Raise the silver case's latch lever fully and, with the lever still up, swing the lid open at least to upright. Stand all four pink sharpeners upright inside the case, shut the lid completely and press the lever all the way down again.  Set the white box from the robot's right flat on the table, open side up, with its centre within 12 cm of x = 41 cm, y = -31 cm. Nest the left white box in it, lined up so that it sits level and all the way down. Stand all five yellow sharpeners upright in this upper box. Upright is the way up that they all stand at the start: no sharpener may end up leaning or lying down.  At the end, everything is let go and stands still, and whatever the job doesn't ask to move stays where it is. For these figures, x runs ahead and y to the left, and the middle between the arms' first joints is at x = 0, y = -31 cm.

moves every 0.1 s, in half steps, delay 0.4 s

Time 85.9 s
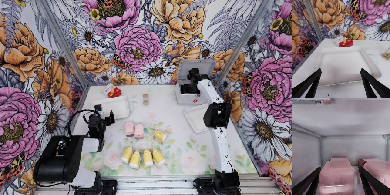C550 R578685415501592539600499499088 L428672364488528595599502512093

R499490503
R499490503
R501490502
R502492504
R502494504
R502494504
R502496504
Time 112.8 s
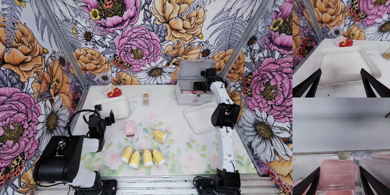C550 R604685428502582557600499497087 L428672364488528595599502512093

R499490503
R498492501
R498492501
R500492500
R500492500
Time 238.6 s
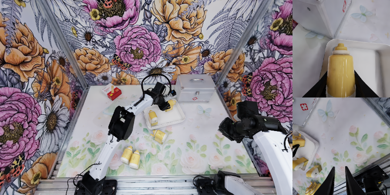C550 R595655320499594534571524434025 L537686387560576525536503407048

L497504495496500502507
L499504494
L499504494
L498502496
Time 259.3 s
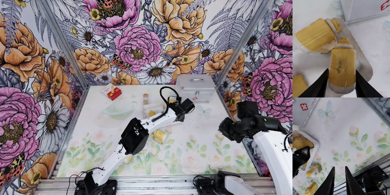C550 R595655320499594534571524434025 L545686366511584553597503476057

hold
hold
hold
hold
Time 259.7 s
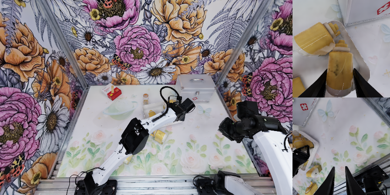C550 R595655320499594534571524434025 L546686367512583554597502476057

L498452496502500499500
L495404494503500496500
L485378487504500494500
L473376478505500493500
L446412455498502501500
L428426442496504502500
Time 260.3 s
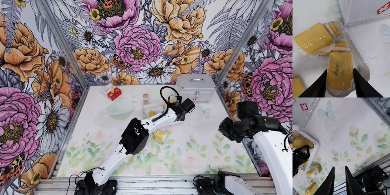C550 R595655320499594534571524434025 L546684367512583555597502476057

L428440442496506500500
L436448443496508497500
L443456444497510495500
L441464440496512496500
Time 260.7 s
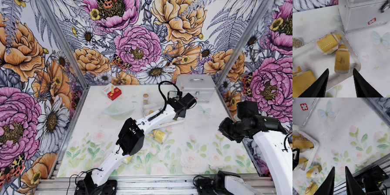C550 R595655320499594534571524434025 L543672365513582555597501476057

L437466437494512496500
L438464439493512495500
L436464438493512495500
L431470438492512497500
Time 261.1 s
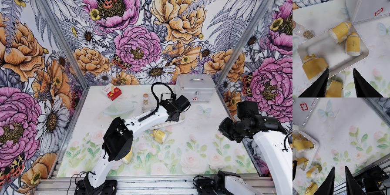C550 R595655320499594534571524434025 L531669355510585552597504475057

L428476437489510501500
L427482438488510504500
L441486449488510504500
L436490443488510504509
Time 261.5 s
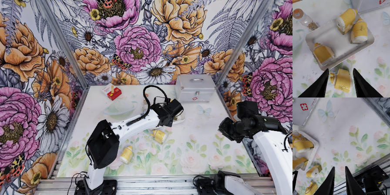C550 R595655320499594534571524434025 L521667346511587548596504471057

L429490439488510504509
L418490429487510504505
L433484442487510502500
L435486441487510502500
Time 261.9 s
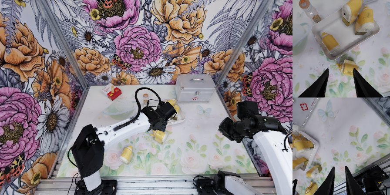C550 R595655320499594534571524434025 L512666339511589545595504469059

L430492436487510502500
L419498427485512505500
L414494422484512504500
L415494424484512504500
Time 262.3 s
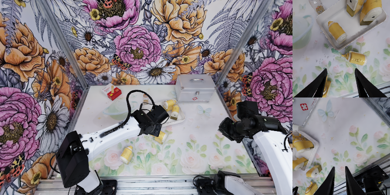C550 R595655320499594534571524434025 L502665331510591541594505466065

L416498421484512504500
L415502419483512506500
L415502419483512506500
L414504418483512506500
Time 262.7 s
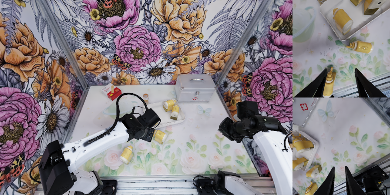C550 R595655320499594534571524434025 L492664323510592537593505463065

L414508418482512504500
L418514420482512504500
L428516427482512504500
L450516445485510505500
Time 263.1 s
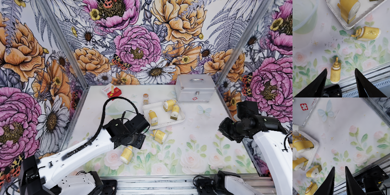C550 R595655320499594534571524434025 L481662314510594533592504460065

L471528461488510504500
L484540472492508502500
L487544478493506499500
L494534483496506496500
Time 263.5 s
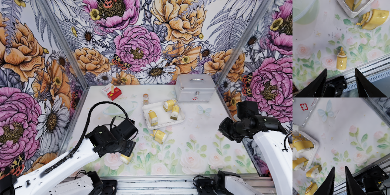C550 R595655320499594534571524434025 L470662306510595529591503458065

L499524489498506492500
L500522491499504494500
L499522489499504494500
L499522489499504494500
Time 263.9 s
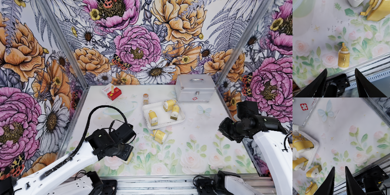C550 R595655320499594534571524434025 L467668303507597525590505456065

L498522487497504495500
L498516487497504495500
L498510487497504495500
L498506487497504495500
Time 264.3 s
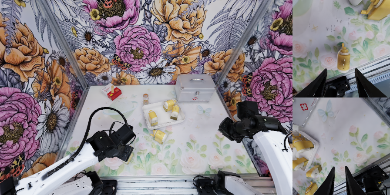C550 R595655320499594534571524434025 L468671303508596526590504456065

L496504487498504496500
L496504487496504497500
L495506485496504497500
L496504487496504497500
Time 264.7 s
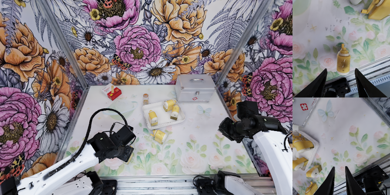C550 R595655320499594534571524434025 L468673303509596526590504456065

L496504491
L497502495
L498502496
L496502497
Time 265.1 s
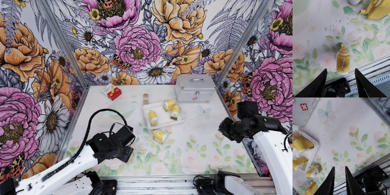C550 R595655320499594534571524434025 L468673302511596526589502455065

L496502497
hold
hold
hold
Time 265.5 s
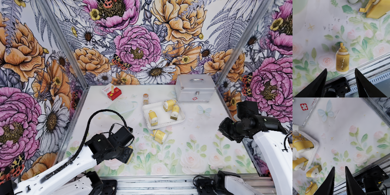C550 R595655320499594534571524434025 L468673302512596525589501454065

hold
L503522501
L504546500
L505542502
L513538507
L521530514506500495500
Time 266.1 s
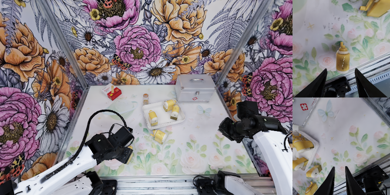C550 R595655320499594534571524434025 L467674301511596524589502454065

L520536513504502496500
L516526510
L518520509504500496500
L518518509504500496500
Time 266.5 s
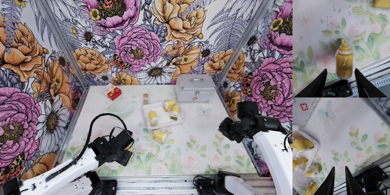C550 R595655320499594534571524434025 L466681300510597523589502454065

L515520508
L513520507
L514518506
L514518506
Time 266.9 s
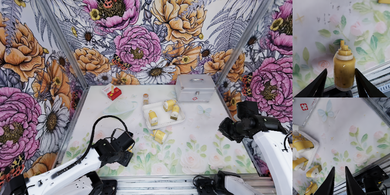C550 R595655320499594534571524434025 L467686300510597523588502453065

L512518505
L512512505
L510504506
L510500506
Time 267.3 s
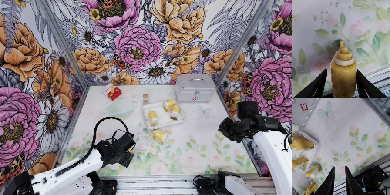C550 R595655320499594534571524434025 L467689301510597523588502453065

L509500504
L509500504
L509500504
L506500504502500499464
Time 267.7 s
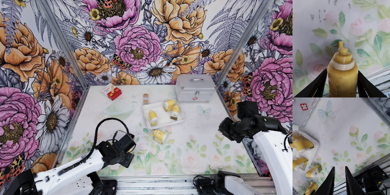C550 R595655320499594534571524434025 L468691301511597523588502453065

L504500504502500499464
L502498504502500499481
L502498504502500499483
L502498504502500499483
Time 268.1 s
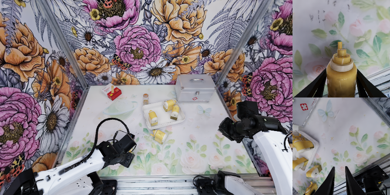C550 R595655320499594534571524434025 L468691301511597523588501453057

L502498504502500499483
hold
hold
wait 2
L502450504505500497490
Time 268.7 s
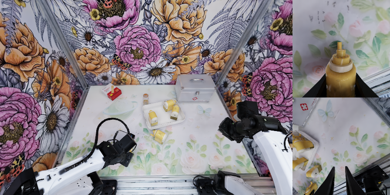C550 R595655320499594534571524434025 L469691301511596524588501453048

L503400505508500494490
L508356512508500494490
L508336516504500498490
L508356525497502504490
L507380532496504509490
L512418541496504509490
